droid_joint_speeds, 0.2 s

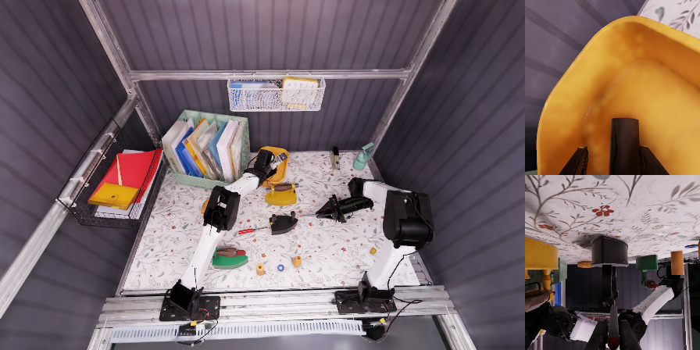R joints -5 108 66 -62 -59 74, 300 -188 99, -4 87 -49, -100 -4 2, 8. L joints -27 152 125 -4 -8 43, 633 -4 52, 80 -27 -53, -58 -53 -62, 40. Camera -118 57 883, 63 -2 -78, -4 -100 0

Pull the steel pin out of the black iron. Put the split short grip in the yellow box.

[0.09, 0.34, 0.47, -0.32, 0.03, -0.22, 1.00, 0.00, -0.16, -0.01, -0.01, 0.00, 0.00, 0.54]
